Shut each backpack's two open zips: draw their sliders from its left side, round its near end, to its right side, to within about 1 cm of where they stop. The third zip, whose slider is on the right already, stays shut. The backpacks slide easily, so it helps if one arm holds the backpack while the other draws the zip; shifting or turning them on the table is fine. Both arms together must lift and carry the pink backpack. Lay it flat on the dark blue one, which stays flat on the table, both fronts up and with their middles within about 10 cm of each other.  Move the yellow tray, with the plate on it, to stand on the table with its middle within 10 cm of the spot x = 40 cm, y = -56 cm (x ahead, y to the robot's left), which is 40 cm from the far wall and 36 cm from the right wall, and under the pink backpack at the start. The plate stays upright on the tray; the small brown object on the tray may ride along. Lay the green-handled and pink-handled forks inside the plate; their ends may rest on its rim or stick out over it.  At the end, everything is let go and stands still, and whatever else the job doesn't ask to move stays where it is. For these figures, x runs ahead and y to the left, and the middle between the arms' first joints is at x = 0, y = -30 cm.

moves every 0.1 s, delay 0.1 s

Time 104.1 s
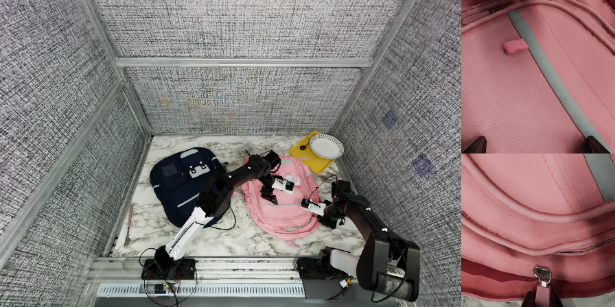C550 R602716335495599515542489590011 L559712361556578472453502412076

R511496545499484499490 L477554496495496516500
R506496546498487500490 L477554496495496516500
R503496545497490501490 L477554496495496516500
R501497543496491500490 L477554495495496517500
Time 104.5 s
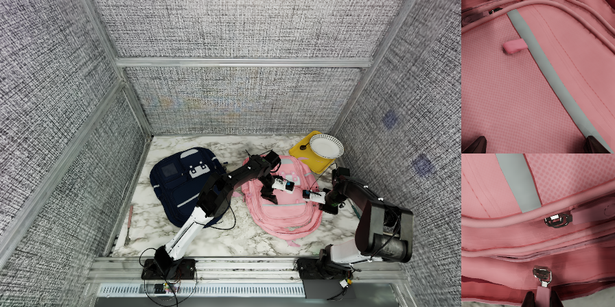C550 R605716350494599510530492595011 L560712361557577472453503412076

R501497541495491500490 L476554494494496517500
R500498540496490500490 L476554494494496517500
R499498539496488500490 L476554494494496517500
R499499536497486500490 L476553493494496517500
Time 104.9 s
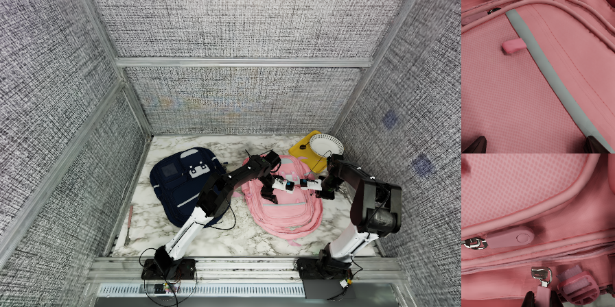C550 R606715364492600506522495598011 L560712361557577473453504412076

R499499531498486499490 L475554493494496517500
R499499525499487499490 L475554493494496517500
R499499515499491499490 L475553493494496517500
R499500512499491500490 L475553493494496517500
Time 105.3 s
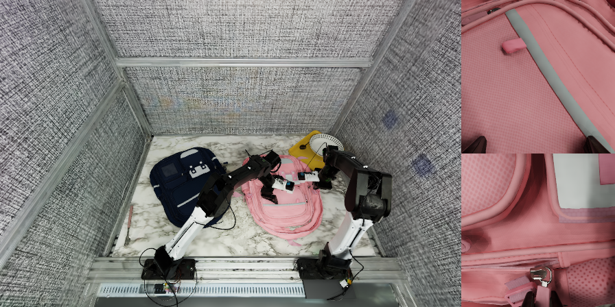C550 R605715374492600505511496599011 L560712361557577473453504412076

R498500512499492500490 L475553493494496517500
R498501513499492500490 L475553493493496517500
R498501515500493500490 L475554493493496517500
R499500516502493500490 L475553493493496518500
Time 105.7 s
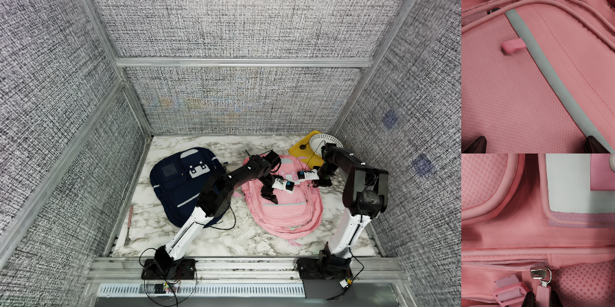C550 R606715375493600501504499600011 L560712361557577473453504412076

R498499517503493500490 L475553493493496518500
R498499519504494500490 L475553493493496517500
R498499520504494500490 L474553492493496517500
R498499518504495500490 L474553491493496517500
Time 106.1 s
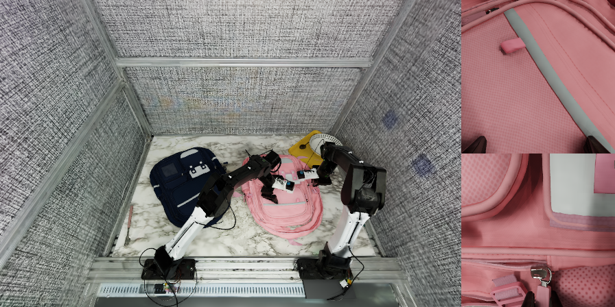C550 R606715377493600499500501600011 L560712362557578474454505412076

R498499517504496500490 L474553491493496518500
R498498515505497500490 L474553490492497518500
R498499515505498500490 L474553490492497518500
R498499515505498500490 L474553490492497518500
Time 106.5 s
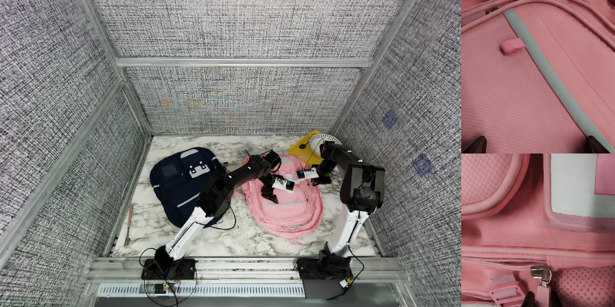C550 R606715377493600498498502600011 L560712362558578474454505411076

R498499515505498500490 L474553490492497518500
R498499514505499500490 L474553490492497518500
R498499512505499501490 L473553490492497518500
R499498511505499501490 L473553489492497518500
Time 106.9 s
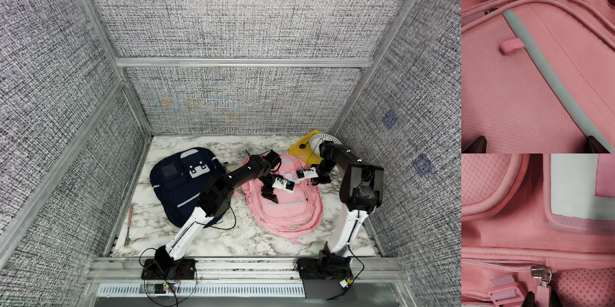C550 R605716378493600498497502600011 L560712362557578474454505411076

R499498511505500501490 L473553489492497517500
R499498511505500501490 L473553489492497517500
R499500505502500501490 L473553489492497518500
R500502499500500501490 L473553489492497518500
L478539491494497514500
L483525493495498511500
L486517495496498509500
L491503497497499506500
R500501498 L497490499499499502500
R500501496 L500483501500500500500
R500501493 L500482500497493501460
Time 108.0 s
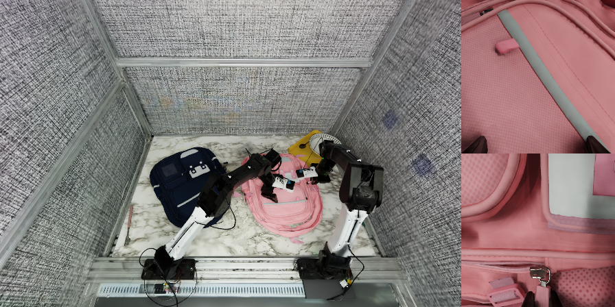C550 R605716380493600501496499600011 L560709362556579475454504411076

R500501493 L497480499494485503460
R500501493 L490484496491478505463
R500501493 L487478495492475505483
R500501493 L488472497494473503491
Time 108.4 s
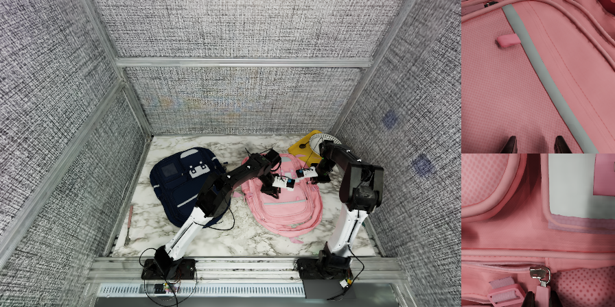C550 R605716380492600501496499600011 L556710360553581476468493406021

R500501493 L489471501496472502500
R499501494 L488478501495472502500
R499501494 L486484500494471503500
R499501494 L485489500494471503500
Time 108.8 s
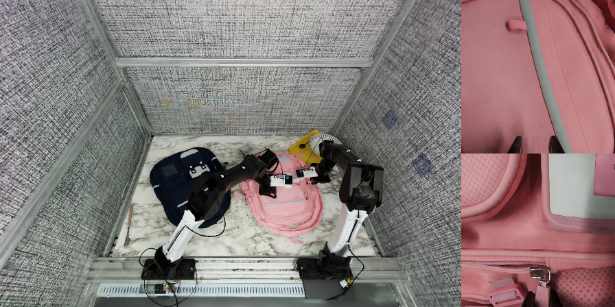C550 R605716380492600501496499600011 L551705359553583485492487401021

R500501494 L485489499494471503500
R500501494 L485487500495471503500
R500501495 L485486500495471502500
R500501496 L484486500495471502500
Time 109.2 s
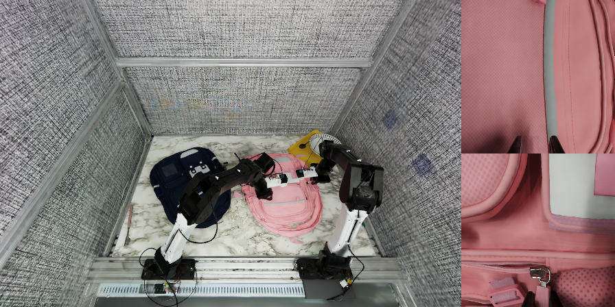C550 R605716380492600501496499600011 L544705356550587492519480404021

R499501496 L483488499494471503500
R500501496 L483489499494471503500
R500501496 L482490499494470503500
R500501496 L481491498494470504500
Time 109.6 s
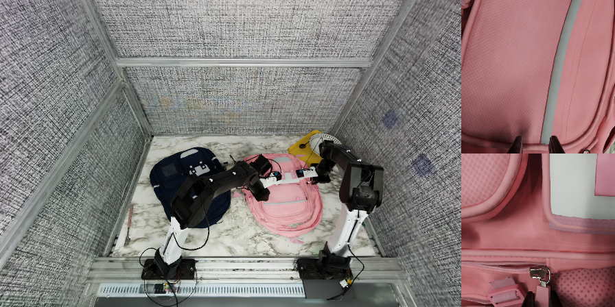C550 R605716380492600501496499600011 L538704355545589498544476414021

R500501496 L481491498495470504500
R500501496 L481491497495471504500
R500501497 L479493496494471504500
R500501497 L478493496494471505500
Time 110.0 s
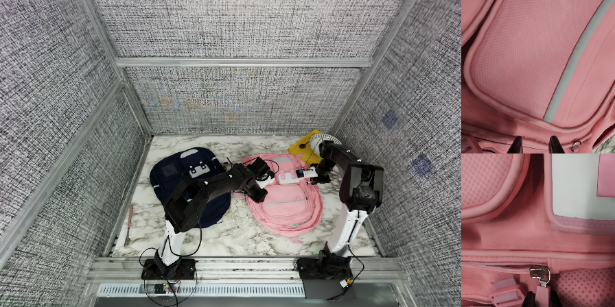C550 R605716379492600501496499600011 L533703353540592503566474429021

R500501497 L476495495493470505500
R500501497 L475496494493470506500
R500501498 L474497492492470506500
R500501498 L474498493493470506500
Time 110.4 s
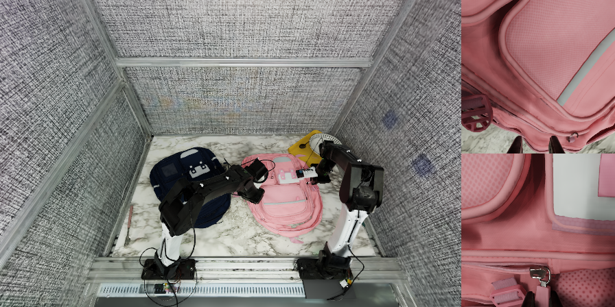C550 R605716379492600501496499600011 L527703351533594505583474451021

R500501498 L474500492493471506500
R500501498 L480500494495478505500
R500501498 L483502495496479504500
L485504496496480504500
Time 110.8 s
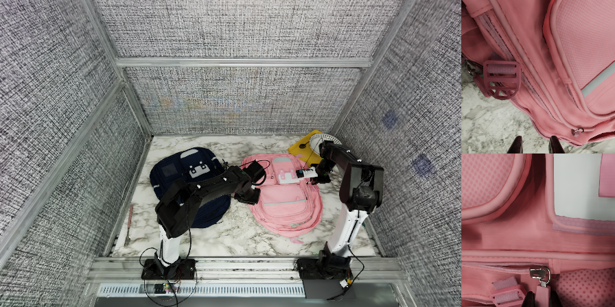C550 R605716379492600500496499600011 L522704349527596506593476472021

L484506496496481504500
L487502498498485503500
L489503498498487503500
L491505499498487504500
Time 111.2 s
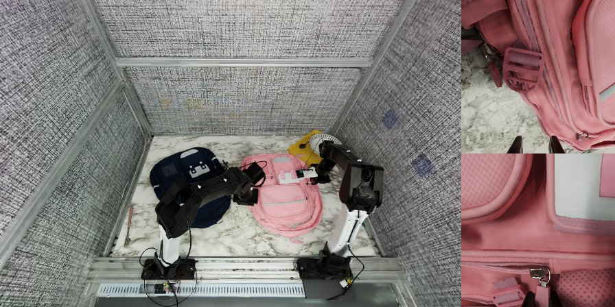C550 R605716379492600500496499600011 L520706348523597505597478486021

L491507498497486504500
L491510498497485504500
L492510499497487504500
L492510499498490504500
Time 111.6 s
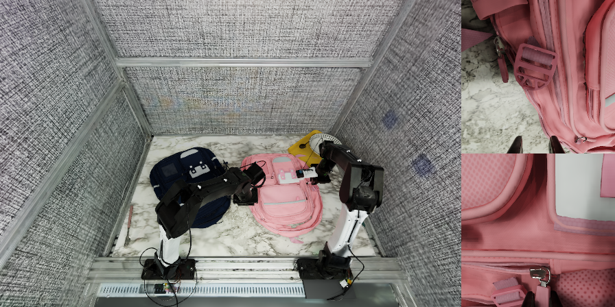C550 R605716379492600500496499600011 L520706348522597505598478496021

L492510499499493504500
L493509499499495504500
L493509499499497504500
L493509499499497504500
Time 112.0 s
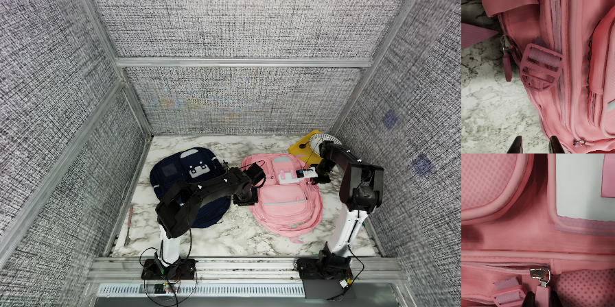C550 R605716379492600500496500600011 L519706348521598505598479500021

L493508499500498503500
L495505499
L497503499
hold
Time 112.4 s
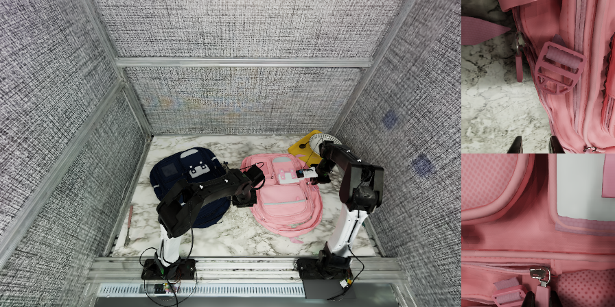C550 R605716379492600500496500600011 L517709347518598505598482502021

L501498501
L501498501
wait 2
L500507509
L500513516
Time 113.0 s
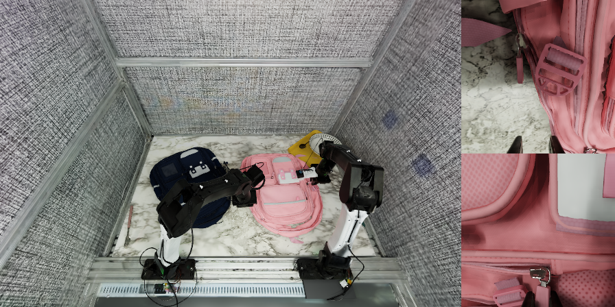C550 R605716379492600500496500600011 L518709347518598506598482502021

L499514517
L498517517
L498513518
L499512517
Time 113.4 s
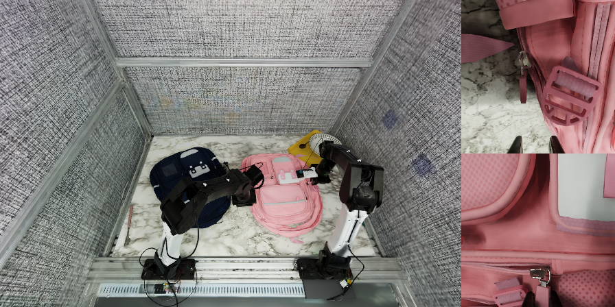C550 R605716379492600500496500600011 L517714351517598505599483502021

L500511516
L501508512
L501506510
L501505510
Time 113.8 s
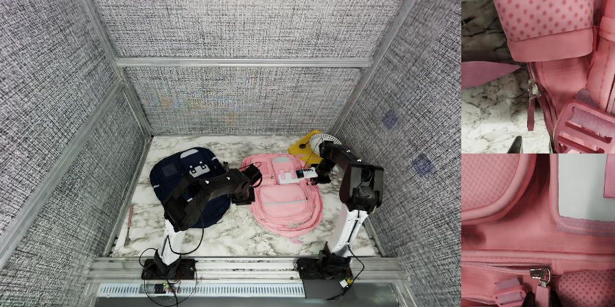C550 R605716379492600500496500600011 L516717353517598506599483502021

L501505511
L500507511
L500506510
L501504510
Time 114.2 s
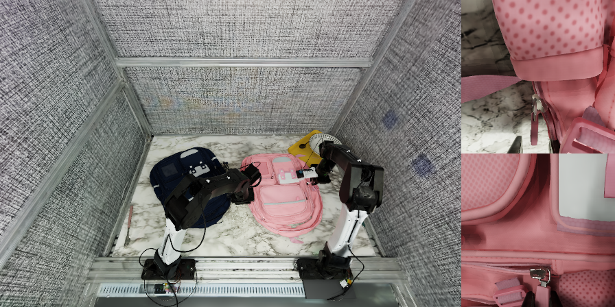C550 R605716379492600500496500600011 L516718355517598506599483502021

L502503508
L502503508
L502503507
L502503507
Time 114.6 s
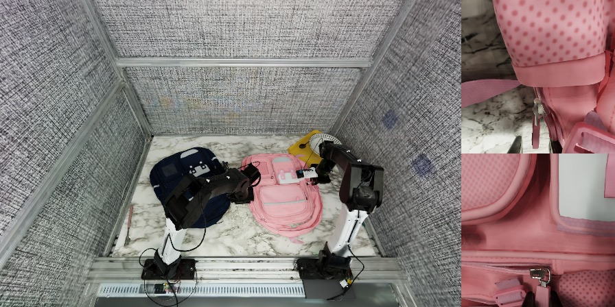C550 R605716379492600500496500600011 L516718355517598506599483501021

L502503507
L502503507
L502503506
L502503504
L501503503
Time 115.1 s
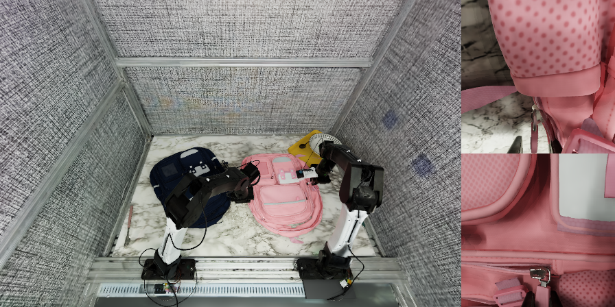C550 R605716379492600500496500600011 L516718357518598505598481501021

L501503502
L501503501
L500503501
L500503501
L500503501500500501480
L500503500500500501480
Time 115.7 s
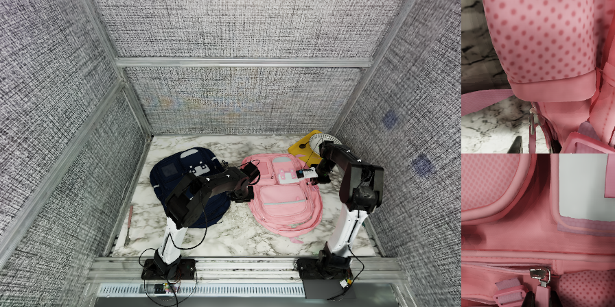C550 R605716379492600500496500600011 L517718357520598506598480501007

L497504499499499502493
L497504499
L497504499
L497504499
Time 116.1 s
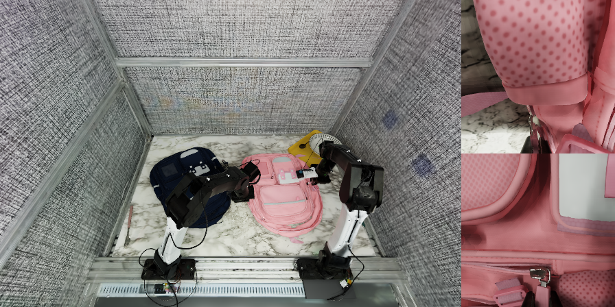C550 R605716379492600500496500600011 L517718358520598505598480501005

L497504499
L497504499
R500487500503500500490 L496489499500499504497
R499474499506501501490 L494473499500499507497
R498459499508501501490 L492458499500500509497
R498444499510501500490 L490446500501500510497
R497430500512503501490 L488439500503501510497
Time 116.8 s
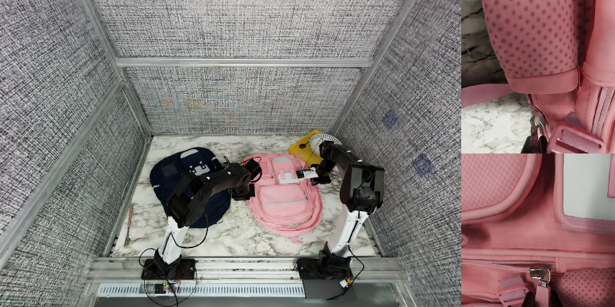C550 R605713377492600500496500600011 L516711358514599503599486502004

R497422502513504501490 L486437500505503509497
R490418503513507501490 L480437500505505508497
R484417504514509501490 L474436500506508507497
R486430506514507501490 L476450497505507506497
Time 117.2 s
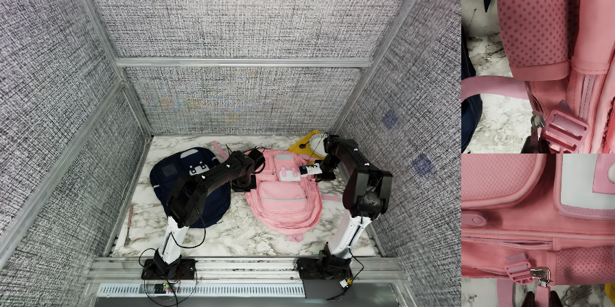C550 R604699376494600503501497600011 L515697361509599507600491498004

R475443499512508502490 L465459499505508506497
R466454494510509503490 L456464502506508506497
R463458493509509504490 L452465505507509505497
R458462492510511504490 L448471507508510505497
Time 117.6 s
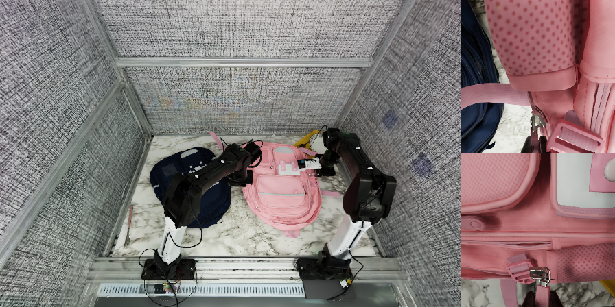C550 R597691375495600505507495600011 L507691364507599509599494491004

R458467491510513505490 L448477506509512506497
R459471491510514505490 L449482507509513506497
R458472494511515504490 L450483510509514506497
R458471496512516504490 L449483512510515505497
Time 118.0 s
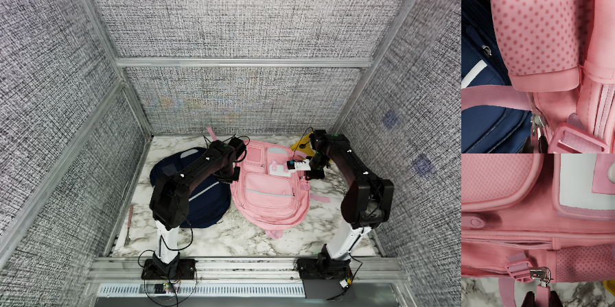C550 R585690369495600503516498599011 L494689368506599511598496482004

R458471498513517504490 L450483513510515505497
R457471499513517505490 L450483512509515506497
R457471500513518505490 L451482512508515506497
R458472500513518505490 L453483511508515506497
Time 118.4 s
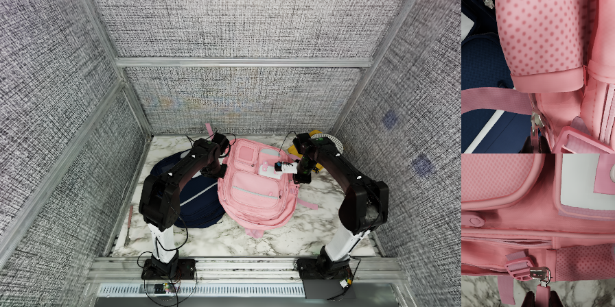C550 R571690364496600503527498596011 L480689374506599515596499471004

R457472500512518506490 L453483510507515505497
R457472499512517506490 L454483509507515505497
R456472499512517507490 L455482511507515505497
R456472500512516507490 L455482511507514505497
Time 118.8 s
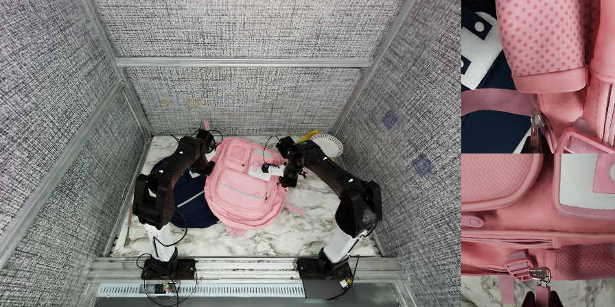C550 R556691360496600504537498593011 L467690379506599516591501460004

R455472502512516507490 L456482512506513505497
R455473504511515507490 L456482514506512505497
R468474509511513507490 L468481511506509505497
R468476509510512507490 L469484513506508505497
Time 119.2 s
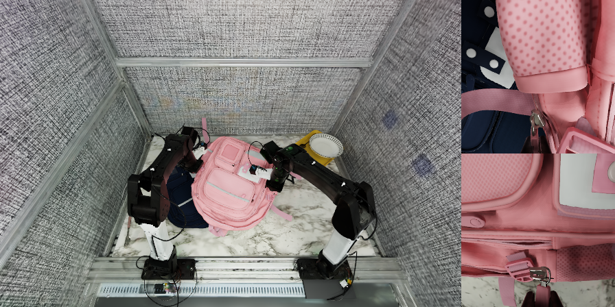C550 R542690356495600506545497589011 L454689383507598517587502451004

R465477507509511508490 L469485513505507505497
R456476505509510508490 L462485517505506504497
R464476506509507508490 L469484514506504504497
R464475505509507509490 L469484513506504504497
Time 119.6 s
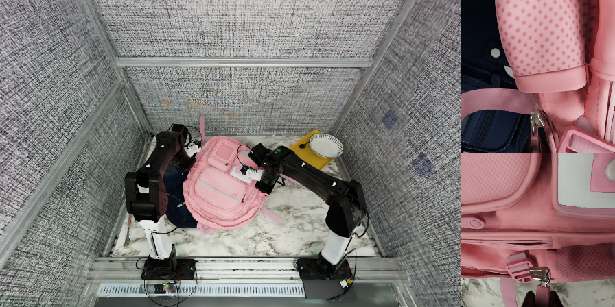C550 R532691354494600507550497587011 L446690386507598516585502447004

R463475505509507510490 L469483514506504504497
R455474505509506511490 L464483518506504504497
R448475503509505511490 L459483520507502504497
R447476502508504511490 L459483519506502504497
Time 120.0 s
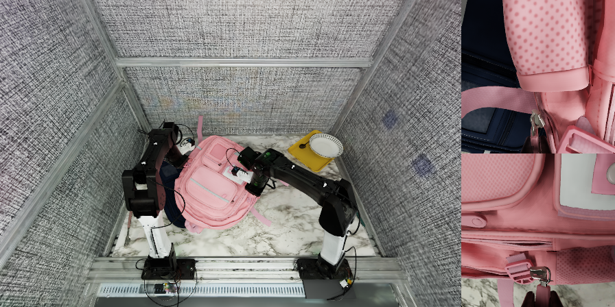C550 R521691352491599508553498585011 L437690390508598516583502444004

R450475503507505511490 L462482518506502504497
R451475504507504511490 L464483519507502503497
R451476503507504511490 L464484518507501503497
R453476501507503511490 L466485516506501503497
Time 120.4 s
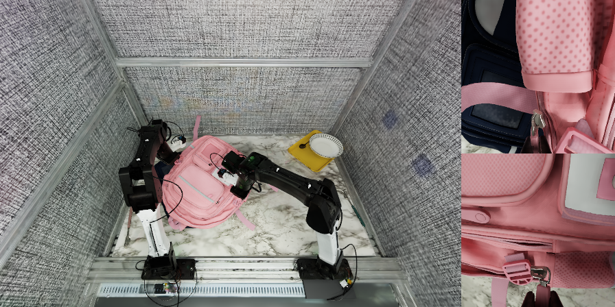C550 R505693351487599509554499584011 L425691395508598515583502444004

R454483502506503511490 L469492518506501503497
R456489504506503510490 L472499519507501503497
R464489507506503509490 L478499517507501503497
R474497511506503509490 L486506519508501503497
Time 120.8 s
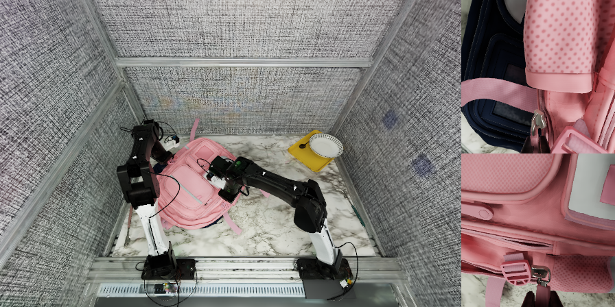C550 R496698349486599509554500584011 L418696397508599513583501444004

R482503515507503510490 L494512521509501503497
R487497515507502510490 L497506520510500503497
R489504514507502509490 L500514519509500503497
R489503515506501509490 L501518518508500503497
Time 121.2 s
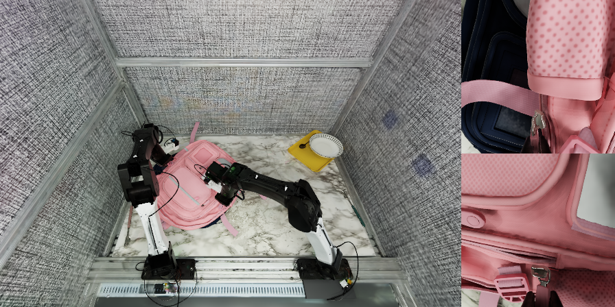C550 R493706350485598510555500584011 L417702399508599515582502443004

R490502514506501508490 L500516517508500503497
R492496514505501507490 L499508513506500503497
R495496514505502506490 L499502510505499503497
R499496516504502505490 L498501508504499503497
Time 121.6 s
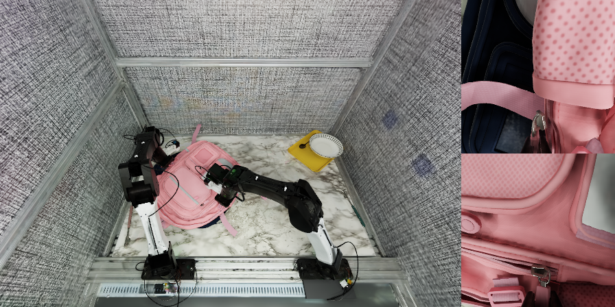C550 R492707350482598511555501584011 L417706401508598518582504443004

R503496519504502504490 L498501507503499503497
R503496519504502503490 L498500507503499504497
R503496518504502503490 L498500506503499504497
R502496516505502502490 L498500506503499503497
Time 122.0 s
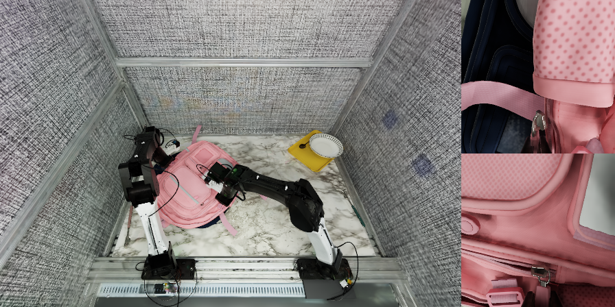C550 R492707351480597510555503584011 L417706402508598519582504444004

R502496516505502502490 L497499505502500503497
R502497515505502501518 L497497503501500503497
R503497515505502501518 L496497502501500503497
R503497515506502501515 L496497501
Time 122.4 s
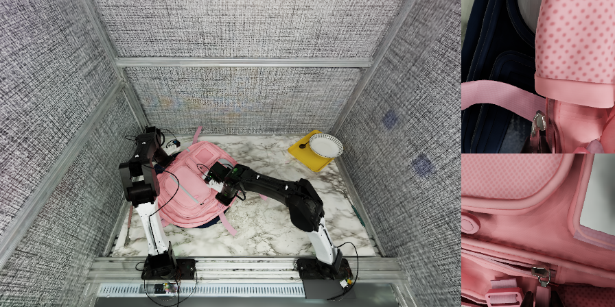C550 R492707351479597510555503584026 L417706403507598521583506444005

R503497515506502501500 L497498501
R503496515505502501500 L497498500
R503496515505502501500 L497498500
R503495515505502501500 L497498500
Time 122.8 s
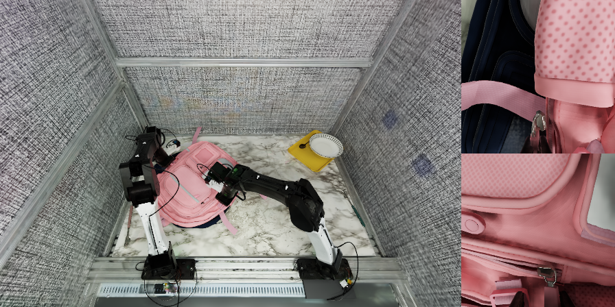C550 R492707351479597510555503584027 L417706403506598521583506444005

R503493515505502501500 L498498500
R503488515505502501500 L498498500
R503483515505502501500 L497498500
R502480516506501501500 L498498500
R501478516506501502500 L498498500
R498476514506501503500 L498498500
R495474512505500504500 L498497500
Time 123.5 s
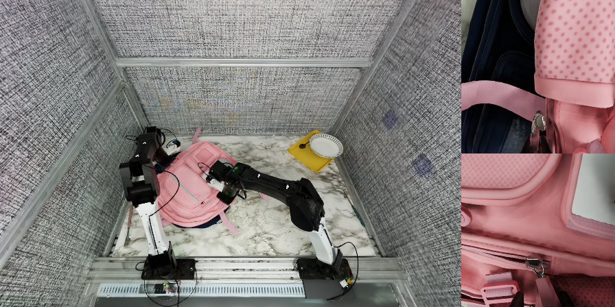C550 R495706353482598510556501583027 L417707403506598521583506444005

R493473511505500504500 L498497500
R492473510505500505500 L498497500
R493477509505500505500 L498497500
R493481508504500505500 L498497500
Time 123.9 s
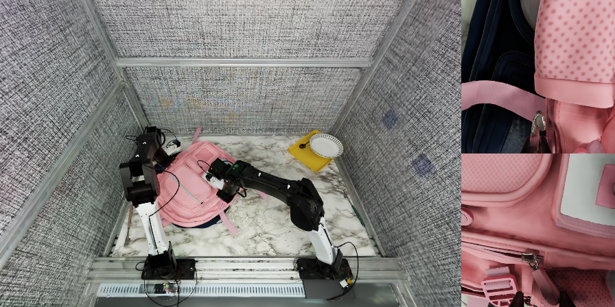C550 R495703353483598511556500583027 L417707403506598521583507444005

R492481509504500505500 L498497500
R492481509504500506500 L499497500
R491480509505500506500 L500498500
R491481509505500506500 L500498500
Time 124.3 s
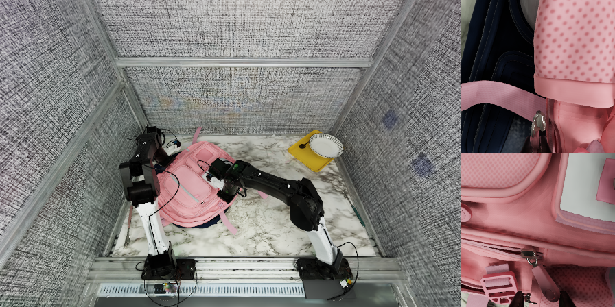C550 R495703353484598511556500583027 L417707403506598521582507444005

R491482509505500506500 L500497500
R493484507504499505500 L500498501
R496488505503499504500 L500498500
R498491503502500503500 L500498500
